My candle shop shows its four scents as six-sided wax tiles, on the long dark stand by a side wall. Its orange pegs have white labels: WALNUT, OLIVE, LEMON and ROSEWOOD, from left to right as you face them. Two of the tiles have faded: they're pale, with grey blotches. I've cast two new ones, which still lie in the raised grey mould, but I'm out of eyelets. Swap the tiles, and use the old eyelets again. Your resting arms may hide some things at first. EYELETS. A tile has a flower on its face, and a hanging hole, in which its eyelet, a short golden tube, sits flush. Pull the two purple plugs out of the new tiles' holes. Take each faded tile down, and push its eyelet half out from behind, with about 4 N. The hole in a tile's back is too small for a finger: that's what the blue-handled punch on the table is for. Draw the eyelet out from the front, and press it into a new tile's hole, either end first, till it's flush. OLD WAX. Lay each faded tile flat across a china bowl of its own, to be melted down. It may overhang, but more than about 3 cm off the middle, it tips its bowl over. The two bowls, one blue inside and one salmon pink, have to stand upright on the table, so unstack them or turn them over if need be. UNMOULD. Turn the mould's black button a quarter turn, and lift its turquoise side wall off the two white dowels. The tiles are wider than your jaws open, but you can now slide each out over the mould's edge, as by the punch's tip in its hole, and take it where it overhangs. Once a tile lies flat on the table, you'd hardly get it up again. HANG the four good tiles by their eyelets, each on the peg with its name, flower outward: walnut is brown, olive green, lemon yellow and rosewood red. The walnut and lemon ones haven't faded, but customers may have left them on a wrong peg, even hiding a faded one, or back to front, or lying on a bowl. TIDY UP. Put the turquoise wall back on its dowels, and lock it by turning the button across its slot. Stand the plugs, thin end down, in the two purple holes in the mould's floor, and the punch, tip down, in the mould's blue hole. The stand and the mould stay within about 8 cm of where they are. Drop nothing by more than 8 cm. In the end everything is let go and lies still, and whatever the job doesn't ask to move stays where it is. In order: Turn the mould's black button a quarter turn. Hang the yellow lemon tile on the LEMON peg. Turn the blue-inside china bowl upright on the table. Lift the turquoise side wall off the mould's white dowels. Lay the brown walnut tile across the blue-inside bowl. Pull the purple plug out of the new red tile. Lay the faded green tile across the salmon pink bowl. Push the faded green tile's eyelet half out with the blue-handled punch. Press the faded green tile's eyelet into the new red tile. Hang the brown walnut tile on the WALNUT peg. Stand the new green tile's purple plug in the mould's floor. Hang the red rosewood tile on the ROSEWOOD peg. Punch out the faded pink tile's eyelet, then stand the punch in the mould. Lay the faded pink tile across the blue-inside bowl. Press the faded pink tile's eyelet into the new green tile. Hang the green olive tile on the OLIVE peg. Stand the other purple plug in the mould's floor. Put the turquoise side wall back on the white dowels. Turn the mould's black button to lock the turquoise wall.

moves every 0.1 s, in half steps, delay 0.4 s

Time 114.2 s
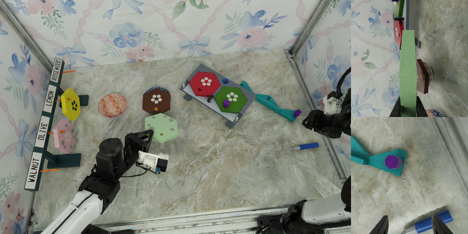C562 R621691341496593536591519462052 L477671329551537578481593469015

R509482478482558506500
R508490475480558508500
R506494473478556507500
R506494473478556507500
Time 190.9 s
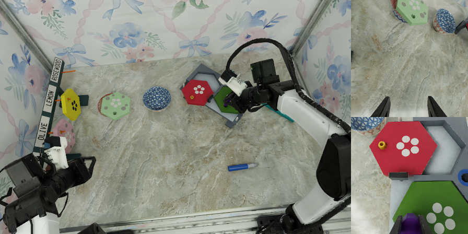C562 R543679364450578538563502578019 L429667305522570568588456517046

L532500555517466479500
L552508557518468475500
L532502547515470479500
L527492553520464478500
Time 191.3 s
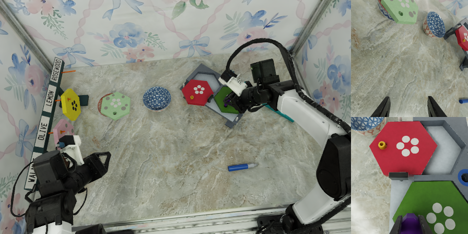C562 R543679364450578538563502578019 L439670309527565571581445520046

L532490559522462476500
L553500562522466474500
L531500550517470479500
L527490553522466476500
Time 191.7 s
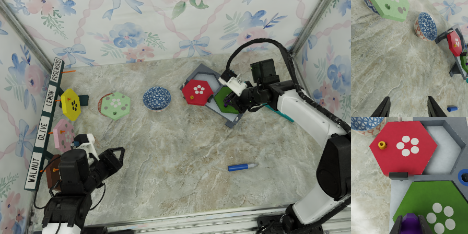C562 R543679364450578538563502578019 L450673314529560575573436523046

L534486557525464473500
L558486559528466469500
L538484548524470475500
L531484550525468473500
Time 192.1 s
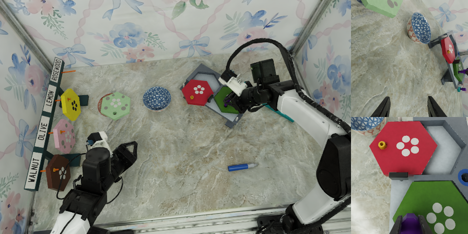C562 R543679364450578538563502578019 L459677320528555578565429527046

L535476551528466469500
L555480556530466468500
L541480542525472473500
L538464548528470469500
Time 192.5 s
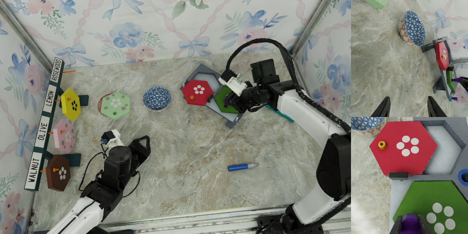C562 R543679364450578538563502578019 L469680326526549583557422528046

L547450556533468465500
L564460562533468463500
L546470541526474469500
L540468540526474467500
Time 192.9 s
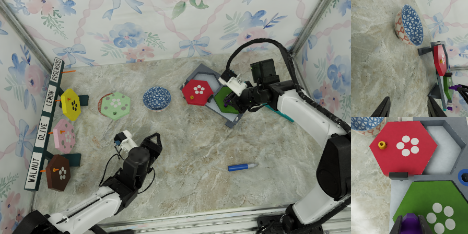C562 R543679364450578538563502578019 L478685331523544587548417529046

L543464543527472463500
L562476551527470461500
L546482533521476470500
L540482530522474468500
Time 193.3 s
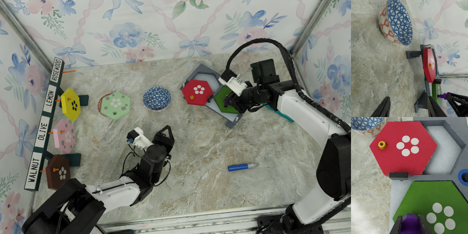C562 R543679364450578538563502578019 L488685337520534592537410525046

L541482534522472466500
L558490542523472464500
L544498524515478473500
L527498525514478476500
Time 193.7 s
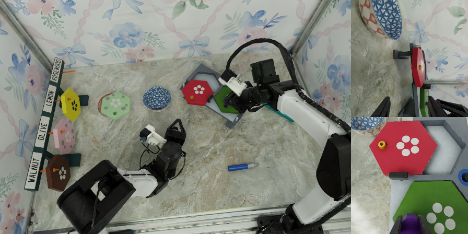C562 R543679364450578538563502578019 L498685344516524596524405519046

L516498528513478480500
L519506533512478482500
L515514524509480486500
L506514518507482489500
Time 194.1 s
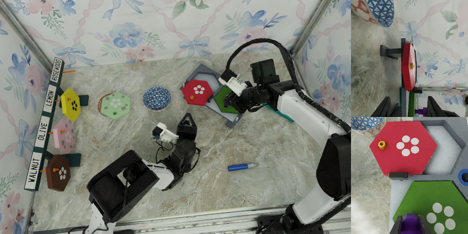C562 R543679364450578538563502578019 L507685351511514598511401513046

L501512515506484491500
L497510512504486493500
L495512511503488495500
L494514509503488497500
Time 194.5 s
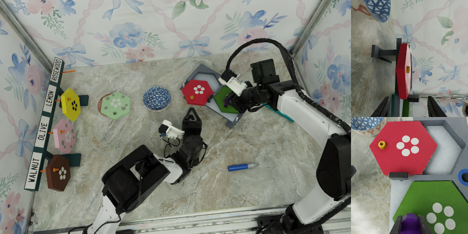C562 R543679364450578538563502578019 L511685357505509600504400508046

L496518509503488497500
L493518511503488497500
L492516508500490498500
L489512504500490498500
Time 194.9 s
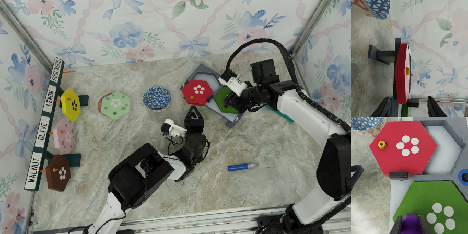C562 R543679364450578538563502578019 L512686359502507600502400507046

L485510501500490498500
L485510501500490498500
L485512501500490498500
L485510501500492498500
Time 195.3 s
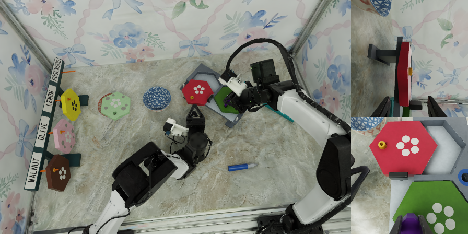C562 R543679364450578538563502578019 L514687361501506600501400506046

L488510499500492498500
L492506500
L496502499
hold
hold
